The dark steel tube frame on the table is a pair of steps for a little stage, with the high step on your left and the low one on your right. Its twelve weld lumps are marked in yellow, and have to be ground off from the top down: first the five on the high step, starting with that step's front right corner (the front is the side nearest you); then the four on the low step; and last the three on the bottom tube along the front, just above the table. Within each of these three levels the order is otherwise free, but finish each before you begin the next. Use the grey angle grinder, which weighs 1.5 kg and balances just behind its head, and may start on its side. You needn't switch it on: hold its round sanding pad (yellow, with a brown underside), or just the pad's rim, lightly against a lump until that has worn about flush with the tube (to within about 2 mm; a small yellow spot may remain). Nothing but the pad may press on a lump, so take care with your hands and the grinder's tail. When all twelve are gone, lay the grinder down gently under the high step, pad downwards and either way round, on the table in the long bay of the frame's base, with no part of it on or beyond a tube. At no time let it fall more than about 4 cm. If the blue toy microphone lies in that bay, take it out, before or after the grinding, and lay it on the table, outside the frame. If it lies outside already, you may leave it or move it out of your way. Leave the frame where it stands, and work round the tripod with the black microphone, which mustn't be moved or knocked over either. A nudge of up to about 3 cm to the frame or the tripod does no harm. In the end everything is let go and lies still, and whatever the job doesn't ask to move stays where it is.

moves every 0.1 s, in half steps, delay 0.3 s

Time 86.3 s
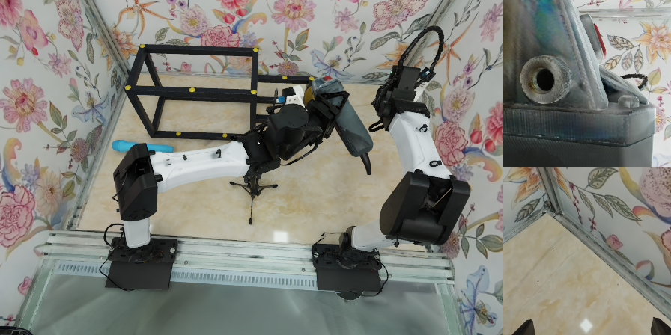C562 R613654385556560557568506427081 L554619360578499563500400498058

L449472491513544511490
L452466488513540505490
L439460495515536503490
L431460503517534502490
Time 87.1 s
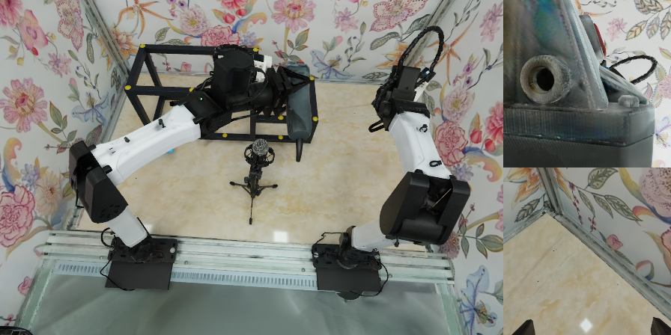C562 R613654385556560557568506427081 L531617366592519534521402497058

L442498486507538503490
L437502485504538501490
L439506483502538500490
L447514481500536498490
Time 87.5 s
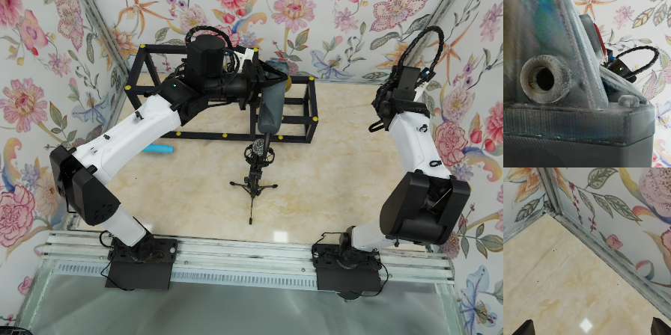C562 R613654385556560557568506427081 L518617368594524524525403496058

L459520481498534498490
L471526480495532497490
L481532478491530498490
L487534480489528498490
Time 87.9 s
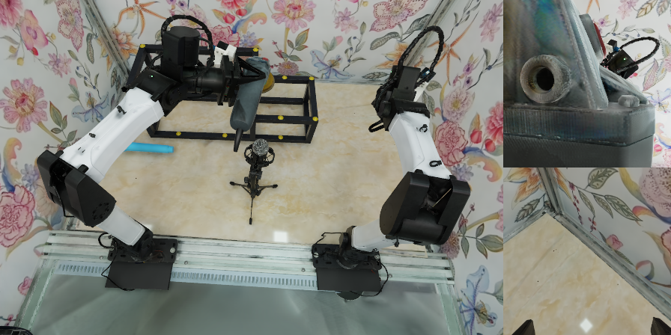C562 R613654385556560557568506427081 L506617370595525516527404494058

L490536484489524498490
L493536487487522499490
L496538491487518499490
L496540493485518499490
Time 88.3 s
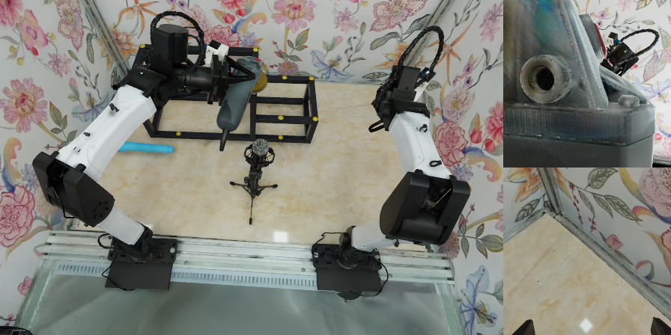C562 R613654385556560557568506427081 L501618370596526512526404492058

L496542493485518497490
L498542492483518498490
L502542489483518498490
L507540486483518498490
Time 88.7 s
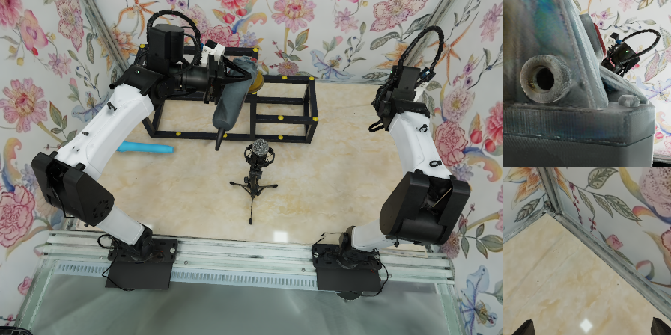C562 R613654385556560557568506427081 L498619371596526512527404492058

L509540486483520498490
L509540484483520498490
L509540484483520498490
L509538486483518498490
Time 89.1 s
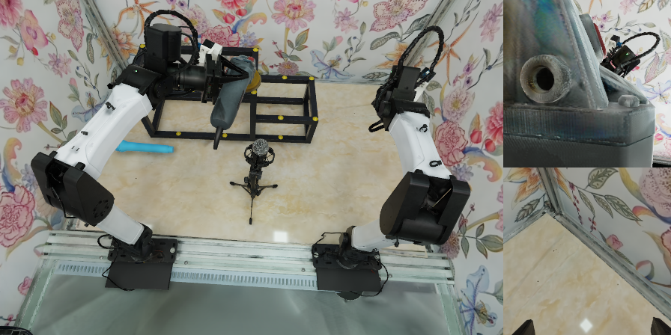C562 R613654385556560557568506427081 L497619372596526513527404492058

L510532490485516499490
L509522494489512498490
L508518498491510498490
L504512501494506499490
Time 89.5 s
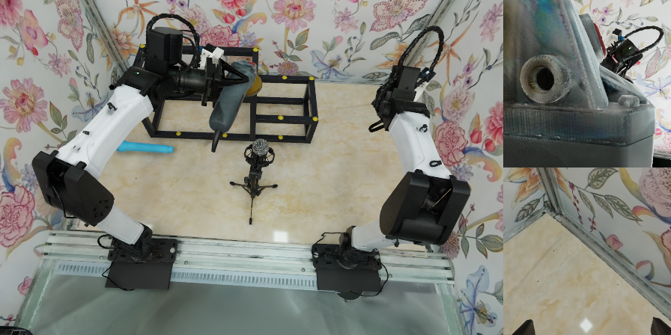C562 R613654385556560557568506427081 L497621370596526508526404494058

L502508500
hold
hold
L499496496
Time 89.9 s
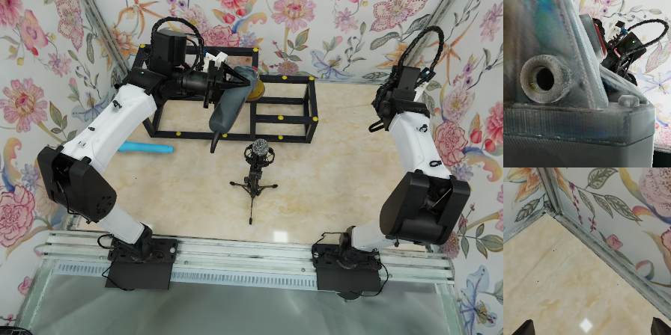C562 R613654385556560557568506427081 L498624370597525503526403496058

hold
hold
hold
L498506500498500498490
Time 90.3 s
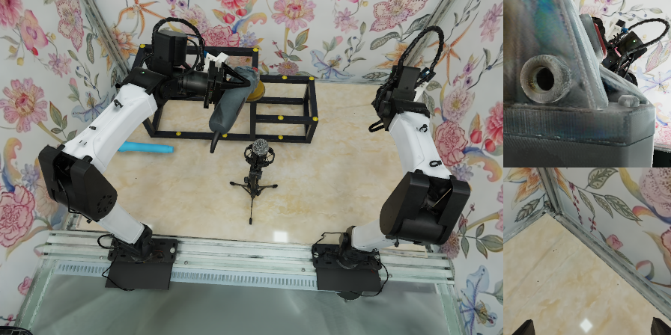C562 R613654385556560557568506427081 L498624370597525503525403496058

L497514503497502495490
L493524504491502496490
L491530504489500496490
L494546512478494503490
L502564516471492509490
L505554513473492508490
